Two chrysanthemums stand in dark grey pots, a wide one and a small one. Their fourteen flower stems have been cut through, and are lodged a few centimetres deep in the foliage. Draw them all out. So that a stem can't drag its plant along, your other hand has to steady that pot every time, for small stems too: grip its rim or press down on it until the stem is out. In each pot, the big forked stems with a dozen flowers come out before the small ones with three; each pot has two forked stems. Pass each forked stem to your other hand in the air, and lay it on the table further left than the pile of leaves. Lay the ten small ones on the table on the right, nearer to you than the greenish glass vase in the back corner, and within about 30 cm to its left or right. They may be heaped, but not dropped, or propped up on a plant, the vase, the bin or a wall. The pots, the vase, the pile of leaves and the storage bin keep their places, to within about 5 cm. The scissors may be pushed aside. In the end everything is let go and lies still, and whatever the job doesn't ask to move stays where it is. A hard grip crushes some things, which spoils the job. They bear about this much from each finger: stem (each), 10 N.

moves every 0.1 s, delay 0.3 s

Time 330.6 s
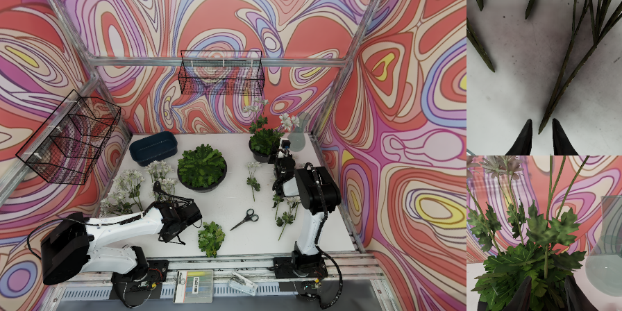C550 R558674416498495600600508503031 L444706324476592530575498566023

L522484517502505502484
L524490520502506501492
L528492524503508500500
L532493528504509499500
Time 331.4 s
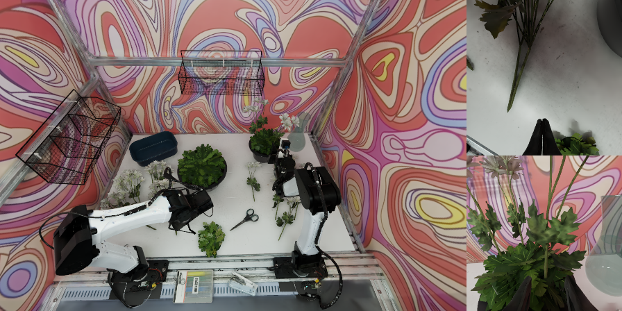C550 R558674416498495600600508503031 L456694333479591535579495561004

L535493533506508496500
L535494534506509496500
L534494533506508496500
L535494534506508495500
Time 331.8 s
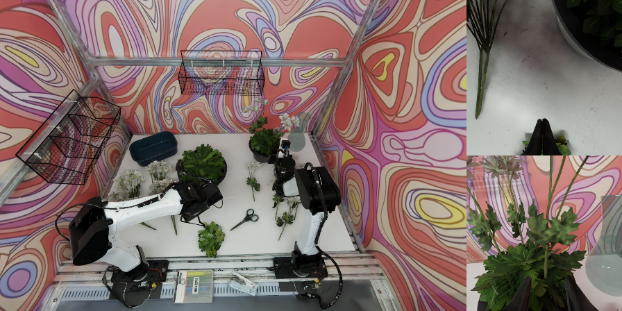C550 R558674416498495600600508503031 L466693341485590540583490554004

L536493534507508495500
L535493533506508495500
L537493534506508494500
L537493536507508493500
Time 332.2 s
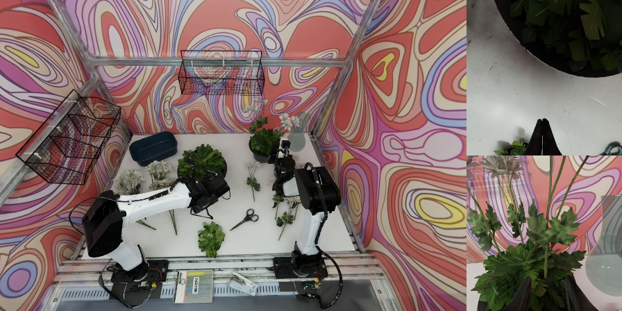C550 R558674416498495600600508503031 L475691349491589545586485548004

L536494533506508493500
L537494534506509492500
L539494536506509491500
L538494535505509491500
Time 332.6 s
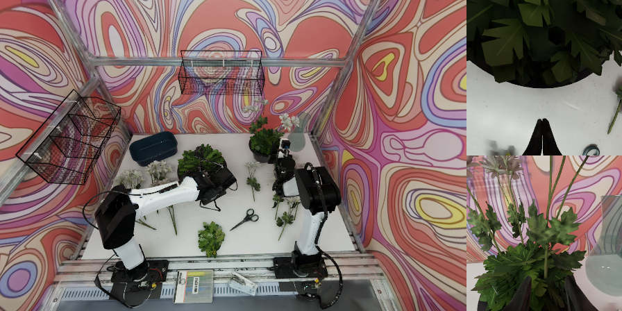C550 R558674416498495600600508503031 L485690360498586551588478541004

L538494536505509490500
L539493537506510490500
L537493536506510490500
L538492538506510489500
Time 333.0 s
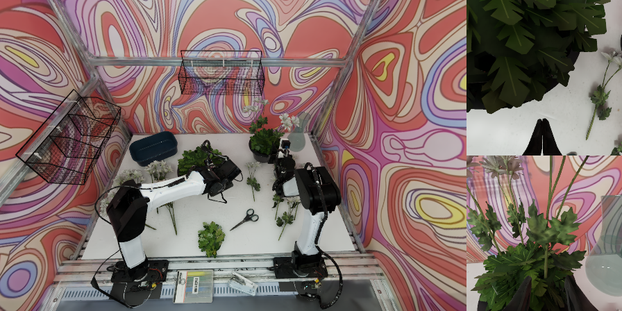C550 R558674416498495600600508503031 L494689369506584555589471535004

L539492539506511488500
L537492538506511488500
L537492539507511487500
L537491541507512486500
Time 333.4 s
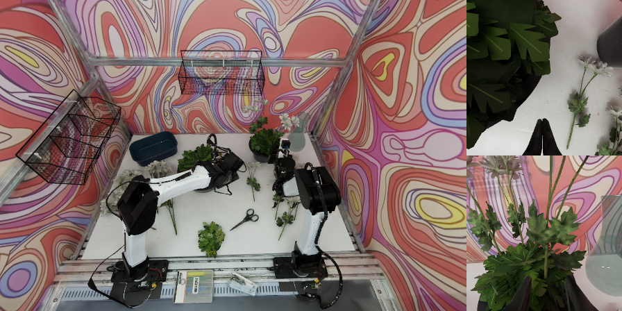C550 R558674416498495600600508503031 L501688378514581557589465529004

L536490539508512486500
L536489541508513485500
L537488542509514484500
L537487541509513484500
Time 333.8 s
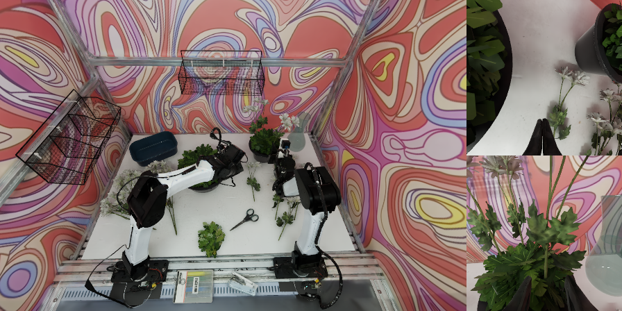C550 R558674416498495600600508503031 L509687391526576559587454520004

R499499511500500501500 L536486542509514483500
R499499521500500502500 L536485542510515482500
R499497528 L534485540510515483500
R500495524 L532486539509515483500
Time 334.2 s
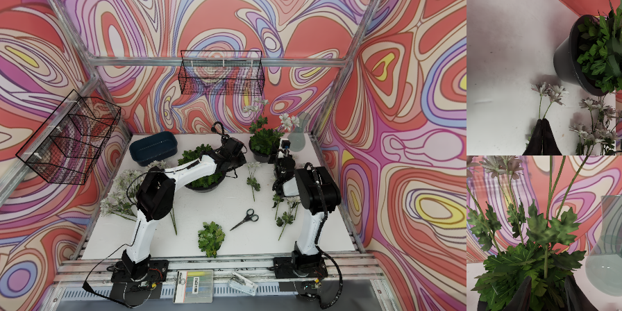C550 R558674416498495600600508503031 L516686402540570560582444511004

R501496517 L531486535509514484500
R500497512 L529486531508514484500
R500497511 L526487526508513486500
R499497509 L521488518507511489500
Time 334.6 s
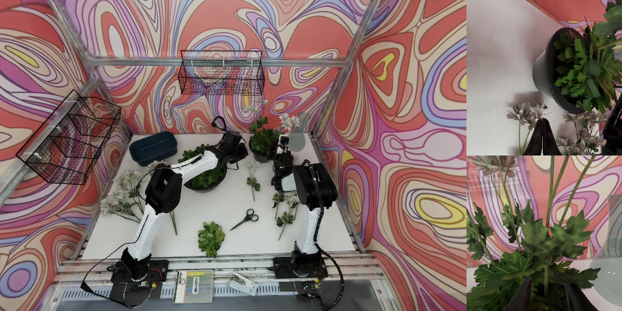C550 R558674422498495600600509502031 L522686413552562559576435503004

R499496507500499501485 L519491514507509491500
R500496506500500501485 L517494512506507492500
R500496506500500501492 L517496512506507493500
R500495506 L514498512506506494500
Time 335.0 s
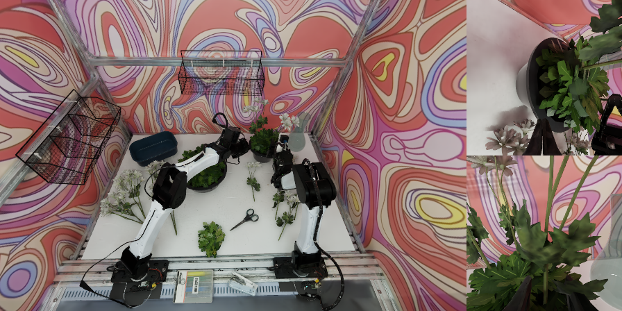C550 R558674424498495600600509502028 L526685420561555557569428496004

R500495505 L513498512506505494500
R500495505 L511498512506505494500
R500495505 L512497513506505494500
R500496505 L510495511506505494500
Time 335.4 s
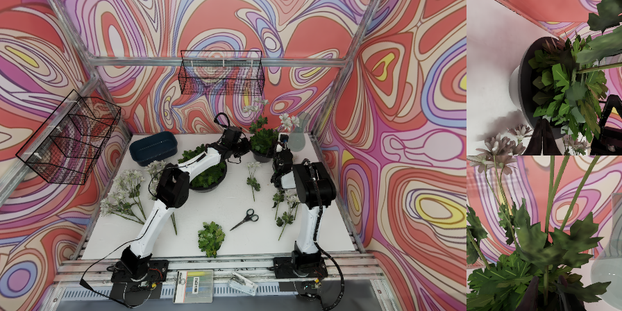C550 R558675425498496600600509502017 L529686421564553555567426494004

R500498503 L509494509506504495500
L507493507505504495500
L507493507505504495500
L507493507505504495500
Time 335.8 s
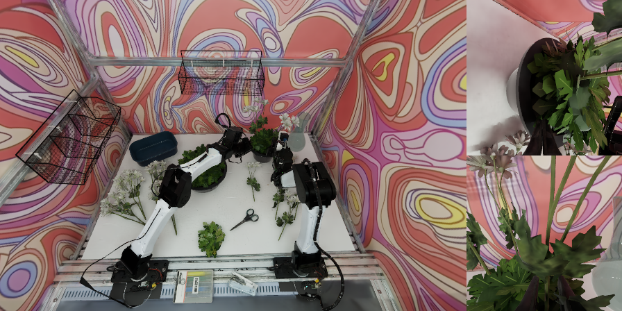C550 R558673426498495600600510502017 L530687423565552555566425493004

L506494506505504496500
L505495505505503497500
L504495504504502498500
L504494502503502498500
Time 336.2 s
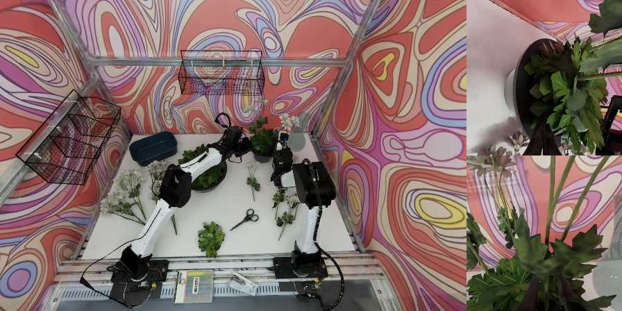C550 R558674426498496600599510502017 L531687424567550554564424491004

L503495501
L501498500
hold
hold
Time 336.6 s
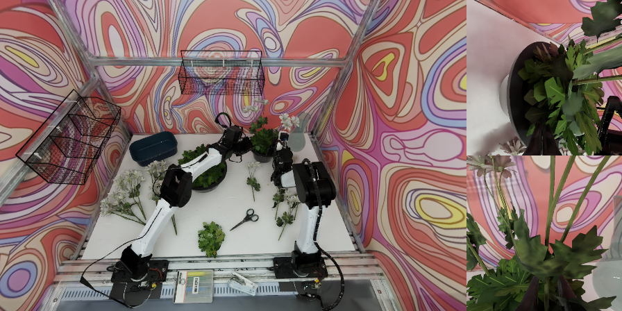C550 R558673426498496600599510502017 L532686425569547554562423487004

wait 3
L499509500
L499516500
L499521500
L498526499
L497528497497499503500
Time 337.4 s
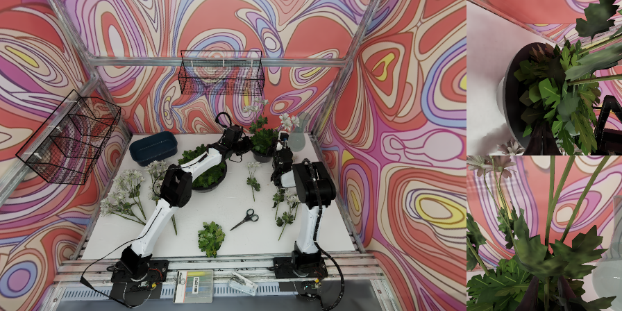C550 R558673426498496600599510502017 L532685425570546555562423486004

L497525497495499504500
L496522496495499504500
L496521496494499505500
L495524495493499505500
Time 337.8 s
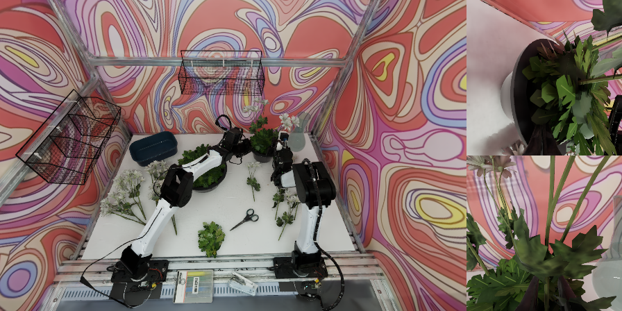C550 R558673426498496600599510502017 L532690425570546554562423486003

L495527494492499506500
L494530493491499507500
L494530493491499507500
R500500500500500500490 L494530493491499507500
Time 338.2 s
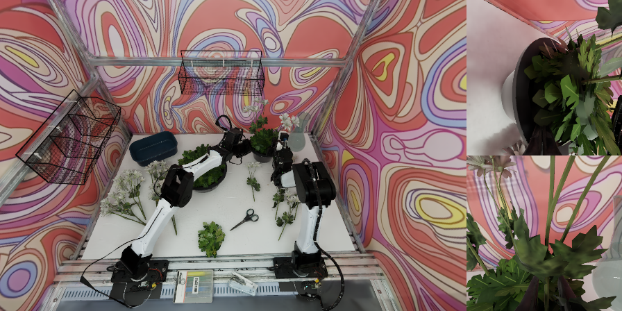C550 R558673426498496600599510502017 L532690425570547554562423487003

R500500500500500500490 L494529493492499507500
L493529493492499506500
L494530493492499506500
L494530492492499506500
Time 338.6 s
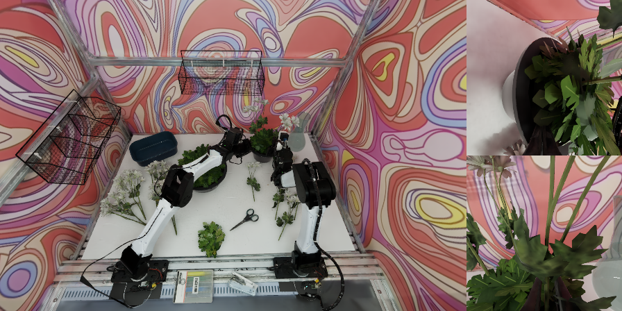C550 R558673426498496600599510502008 L532690425569548554563423487003

L494529492492500506500
L494529492492500506500
L494528492492500506500
L495526493493500505500
L495526493493500505500
L495526493493500505500
L495526493493500505500
L495526493493500505500
L495526493493500505500
R501494500 L495526493493500505500
R501488499 L495526493493500505500
R502472499 L495526493493500505500
R503455498 L495526493493500505500
R504451497 L495526493493500505500
R503451497503500501500 L495526493493500505500
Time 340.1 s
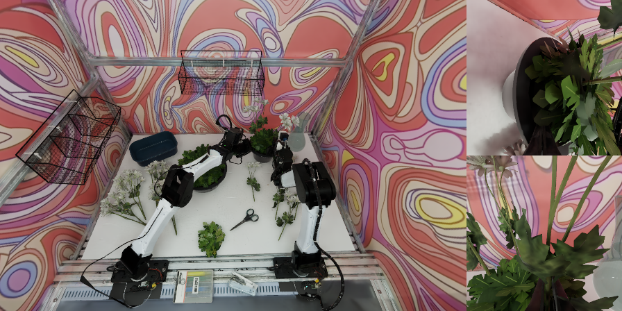C550 R558673426498496600599510503005 L532690425569548554563423488003

R501470497 L495526493493500505500
R499489497 L495526493493500505500
R499495497 L495526493493500505500
R499492497 L495526493493500505500
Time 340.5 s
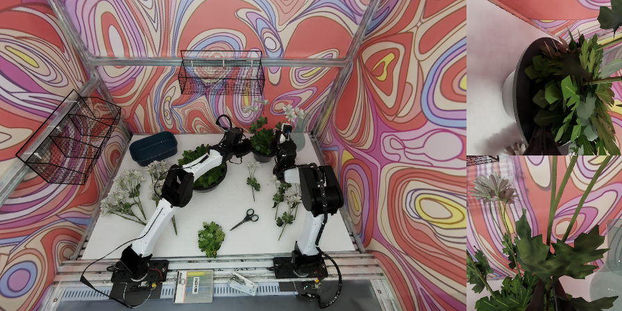C550 R559661427499495600599510502005 L532690425569548554563423488003

R499489497 L495526493493500505500
R499488497 L495526493493500505500
R499488497503499500500 L495526493493500505500
R499488497503499500500 L495526493493500505500
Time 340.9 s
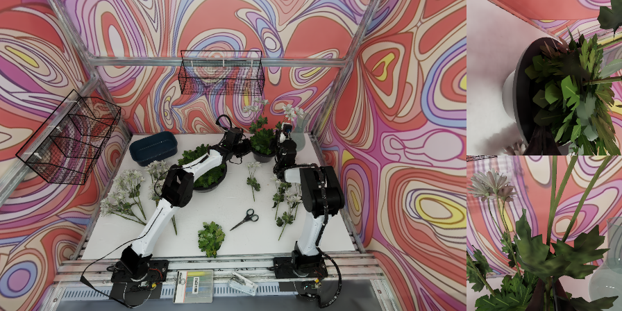C550 R559662427499498600599510501005 L532690425569548554563423488003

R499492498 L495526493493500505500
R500496499 L495526493493500505500
L495526493493500505500
L495526493493500505500
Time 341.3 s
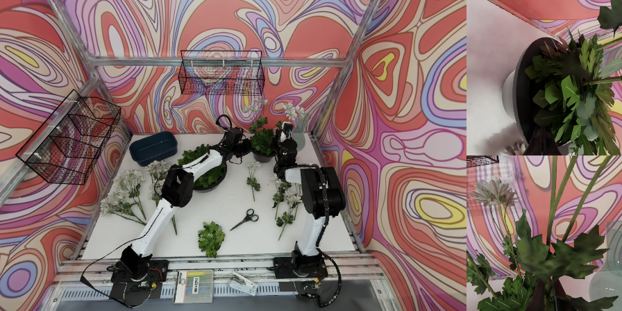C550 R559660426499496600599511502005 L532690425569548554563423488003

L495526493493500505500
L495526493493500505500
R506506487493501500500 L495526493493500505500
R512512474486503500500 L495526493493500505500
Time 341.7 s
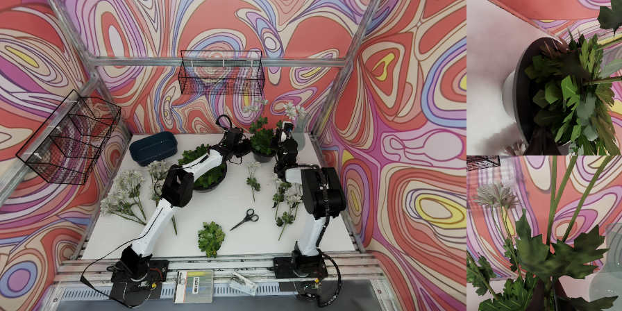C550 R559659426498496600599511502005 L532690425569548554563423488003

R513513475485503500500 L495526493493500505500
R515518473482503501500 L495526493493500505500
R516530471477504501500 L495526493493500505500
R513537475477503501500 L495526493493500505500
R513538471475503501500 L495526493493500505500
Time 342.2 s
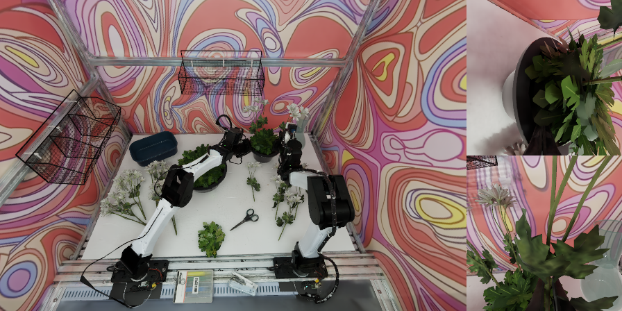C550 R563656419500502600599511500005 L532690425569548554563423488003

R514538468474504501500 L495526493493500505500
R513537471477503501500 L495526493493500505500
R514536468476504501500 L495526493493500505500
R515539464473504502500 L495526493493500505500
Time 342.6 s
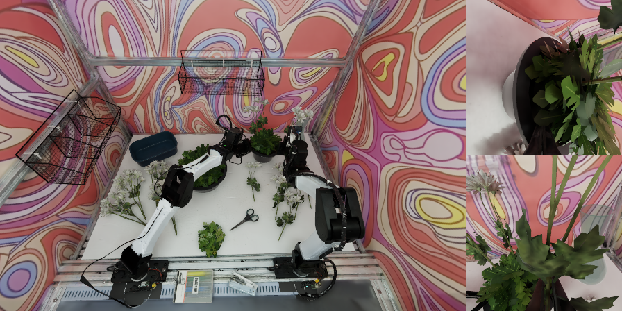C550 R567661411503520598599511494005 L532690425569548554563423488003

R512537468476503501500 L495526493493500505500
R513536464475503502500 L495526493493500505500
R513537461474503502500 L495526493493500505500
R511535465477503502500 L495526493493500505500
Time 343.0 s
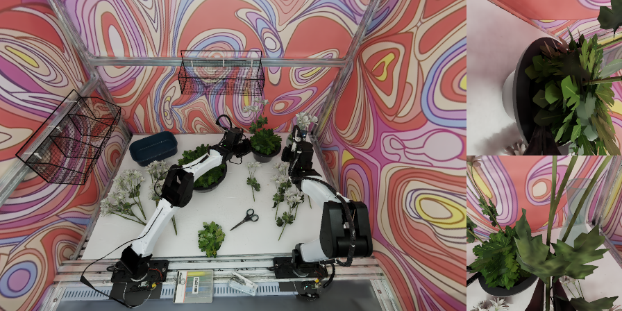C550 R573665402507537593599510488005 L532690425569548554563423488003

R511532463477504502500 L495526493493500505500
R510532460476504502500 L495526493493500505500
R510529464478504502500 L495526493493500505500
R510527462478504502500 L495526493493500505500
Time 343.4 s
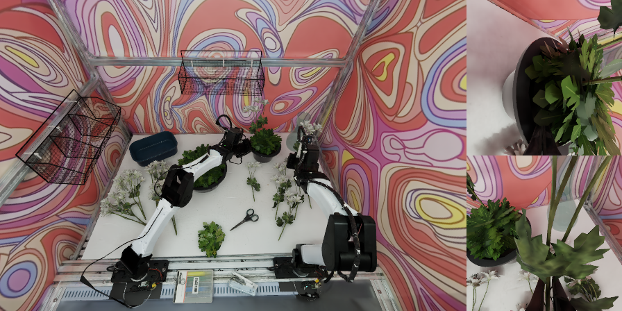C550 R577670393510551585598509483005 L532690425569548554563423488003

R510526460477504503500 L495526493493500505500
R509522464480504502500 L495526493493500505500
R509521461479504503500 L495526493493500505500
R508523458478505503500 L495526493493500505500
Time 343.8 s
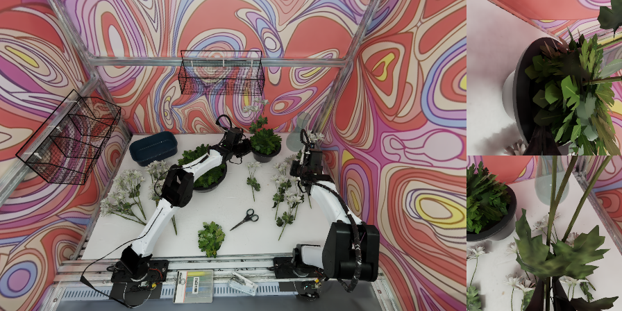C550 R580677383512567574597507478005 L532690425569548554563423488003

R507520463480504503500 L495526493493500505500
R505522460479505504500 L495526493493500505500
R504523457478505504500 L495526493493500505500
R503520461481505504500 L495526493493500505500
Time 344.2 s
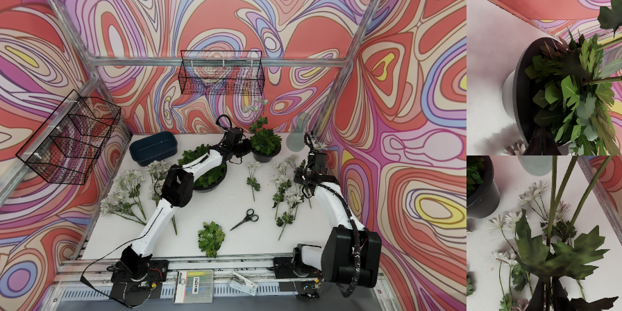C550 R584684371514580558596504471005 L532690425569548554563423488003

R502521458480506505500 L495526493493500505500
R501523455478506506500 L495526493493500505500
R500522459480505505500 L495526493493500505500
R498526456479505506500 L495526493493500505500
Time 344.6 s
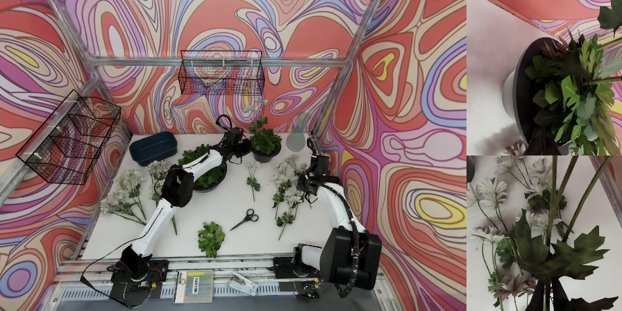C550 R586688363514588546594503467005 L532690425569548554563423488003

R497530454478506507500 L495526493493500505500
R497530456479506507500 L495526493493500505500
R496533464482504506500 L495526493493500505500
R495534474486502505500 L495526493493500505500
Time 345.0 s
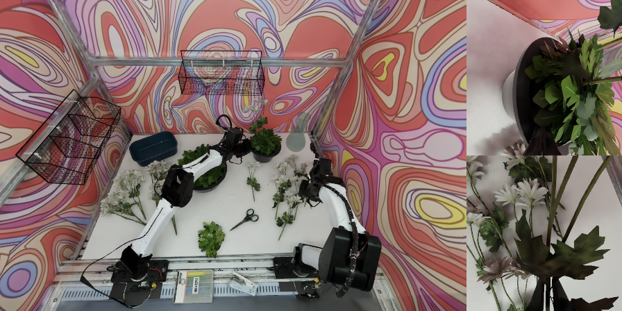C550 R588693353512594532592501460005 L532690425569548554563423488003

R495535480489501504500 L495526493493500505500
R497528486492500503500 L495526493493500505500
R498522491494500502500 L495526493493500505500
R498519493495500501500 L495526493493500505500
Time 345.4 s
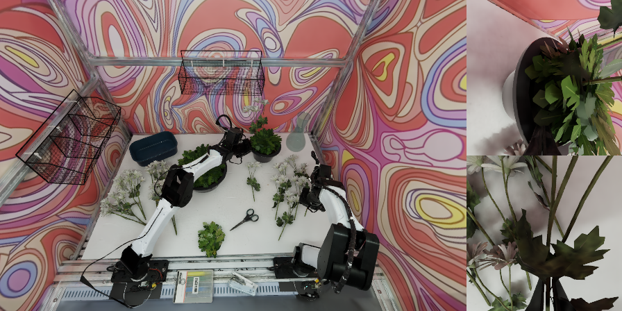C550 R588700346510597522590500457005 L532690425569548554563423488003

R498519492495500501500 L495526493493500505500
R498519491494500501500 L495526493493500505500
R498518491494500501500 L495526493493500505500
R497516491494500502500 L495526493493500505500
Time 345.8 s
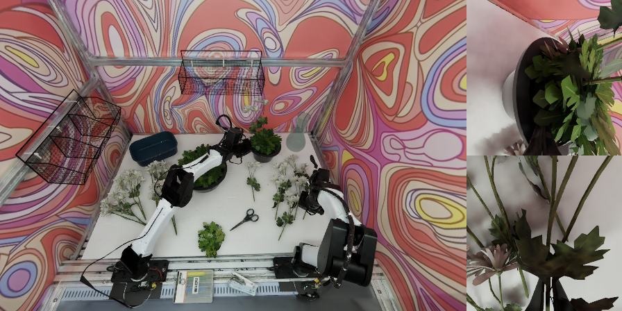C550 R588705345509597521590501456005 L532690425569548554563423488003

R497515490494500502500 L495526493493500505500
R497515490494500502500 L495526493493500505500
R497514489493500501500 L495526493493500505500
R497512489493500501500 L495526493493500505500
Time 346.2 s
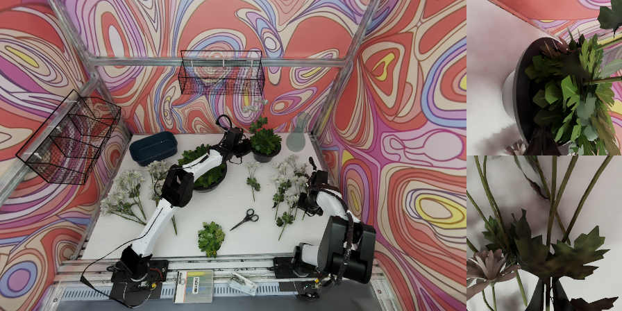C550 R588707346510597521590501456005 L532690425569548554563423488003

R497510489493500502500 L495526493493500505500
R497510488493500502500 L495526493493500505500
R496510488493500502500 L495526493493500505500
R496510488493499502500 L495526493493500505500
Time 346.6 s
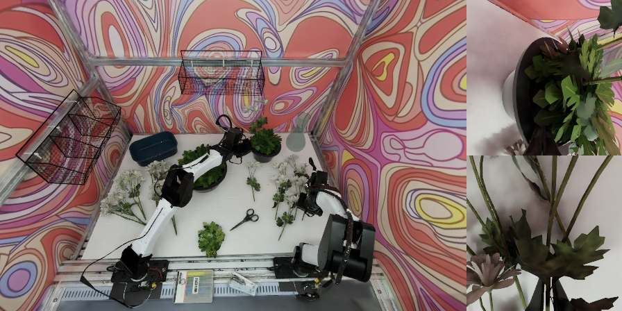C550 R588708346510597521590501456005 L532690425569548554563423488003

R496509489494499502500 L495526493493500505500
R497506490495500501500 L495526493493500505500
R498503493497500501500 L495526493493500505500
R499501496 L495526493493500505500
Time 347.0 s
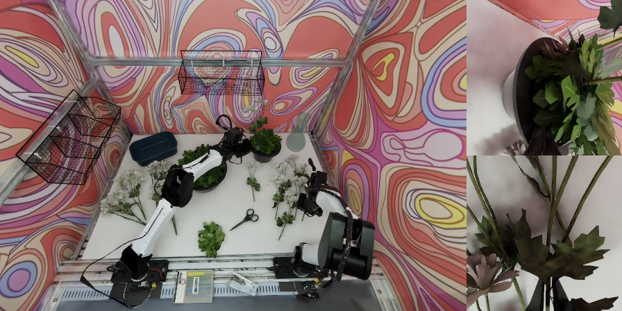C550 R588710345509598519590500456005 L532690425569548554563423488003

R499501498 L495526493493500505500
L495526493493500505500
L495526493493500505500
L495526493493500505500
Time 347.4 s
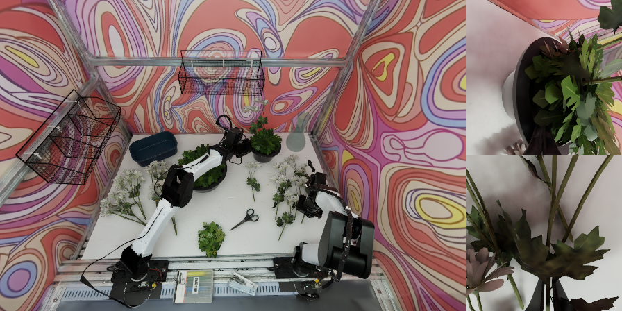C550 R587711343508598516590500456005 L532690425569548554563423488003

L495526493493500505500
R500500500500500500519 L495526493493500505500
R500500500500500500519 L495526493493500505500
R500500500500500500511 L495526493493500505500
L495526493493500505500
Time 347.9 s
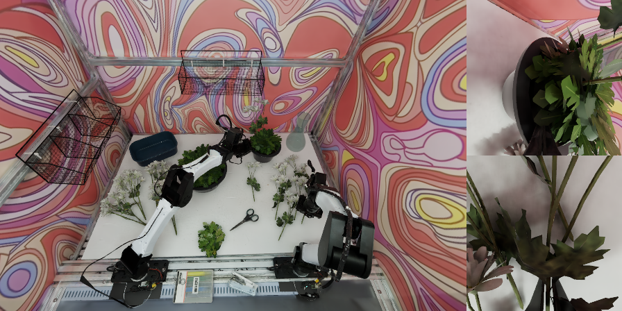C550 R587711343508598516590499456009 L532690425569548554563423488003

L495526493493500505500
L495526493493500505500
R498480496 L495526493493500505500
R496461492 L495526493493500505500
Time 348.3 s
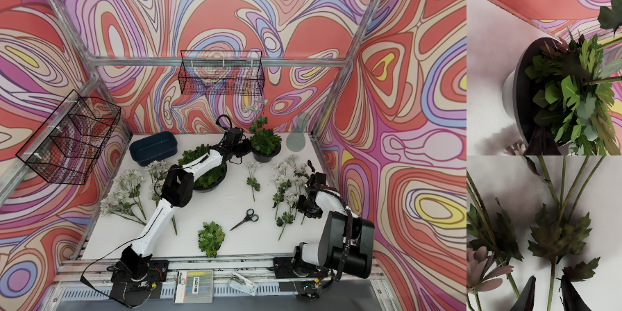C550 R587711343508598516590499456023 L532690425569548554563423488003

R496452498503499499500 L495526493493500505500
R496452505506498498500 L495526493493500505500
R492462518509494496500 L495526493493500505500
R489467528511490495500 L495526493493500505500
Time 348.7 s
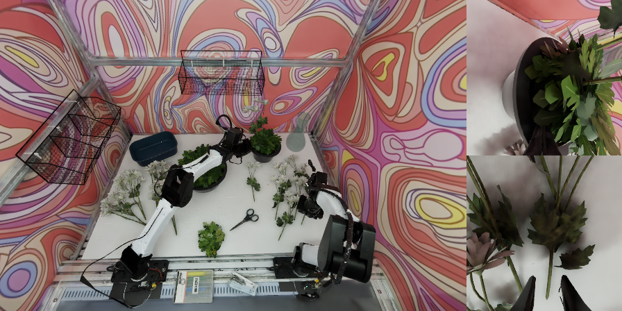C550 R586706342508599515590499456023 L532690425569548554563423488003

R489469540516489494500 L495526493493500505500
R492468546519489494500 L495526493493500505500
R496474541518492494500 L495526493493500505500
R494474544519491495500 L495526493493500505500
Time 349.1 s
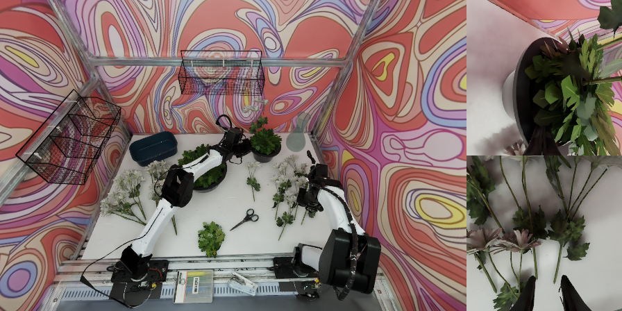C550 R583696347508597523593501463023 L532690425569548554563423488003

R491473549521490495500 L495526493493500505500
R492474546519491495500 L495526493493500505500
R489472549521490496500 L495526493493500505500
R486471552522489496500 L495526493493500505500
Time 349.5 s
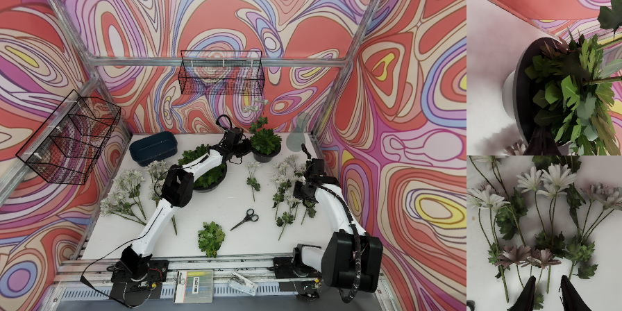C550 R580691356508593536596503472023 L532690425569548554563423488003

R485472549521490497500 L495526493493500505500
R482471551522489497500 L495526493493500505500
R480469553524489498500 L495526493493500505500
R481469550523490498500 L495526493493500505500
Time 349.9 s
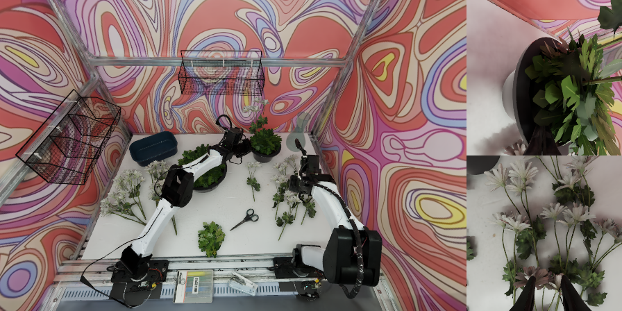C550 R576689366506588548598503482023 L532690425569548554563423488003

R479468552524489499500 L495526493493500505500
R478467553524489499500 L495526493493500505500
R478467550523489499500 L495526493493500505500
R476465551524489499500 L495526493493500505500
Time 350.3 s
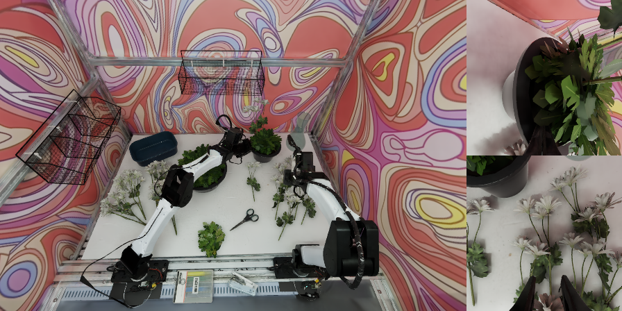C550 R570686377501579561600503494023 L532690425569548554563423488003

R474463553526488500500 L495526493493500505500
R476463550525489500500 L495526493493500505500
R475463551526489500500 L495526493493500505500
R473461552527488500500 L495526493493500505500
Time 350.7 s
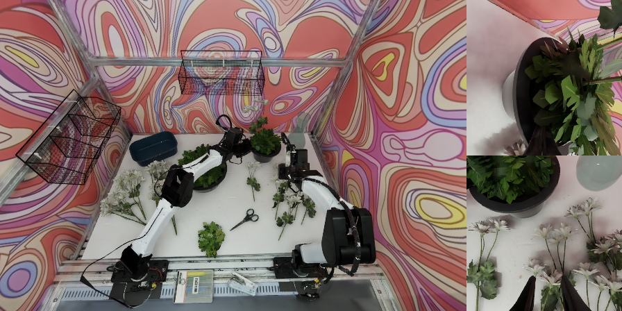C550 R564685387496572569600503503023 L532690425569548554563423488003

R475462547526489500500 L495526493493500505500
R473462548527489500500 L495526493493500505500
R471461549529489500500 L495526493493500505500
R474461545527490500500 L495526493493500505500
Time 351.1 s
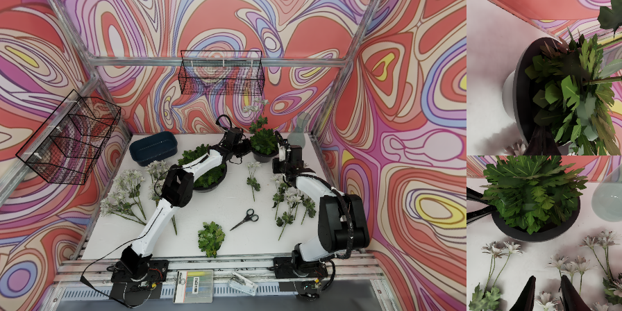C550 R557684399487560579599502515023 L532690425569548554563423488003

R473461544527490501508 L495526493493500505500
R475459543527490501508 L495526493493500505500
R474459542527490501500 L495526493493500505500
R480463531522492501500 L495526493493500505500
